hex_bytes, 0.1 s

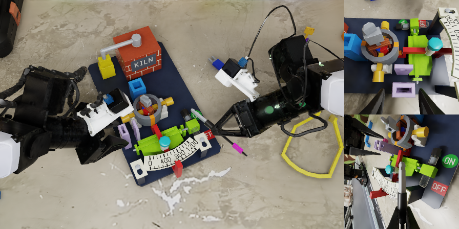R 104 608 283, -78 62 -9, 49 71 51, 11. L -98 641 286, 65 70 30, 43 -2 -90, 47. Camera 709, 2 89 46, 100 -2 0

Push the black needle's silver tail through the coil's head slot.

800800800800800800FFF7FB80E81E7F97FA7FE7E2
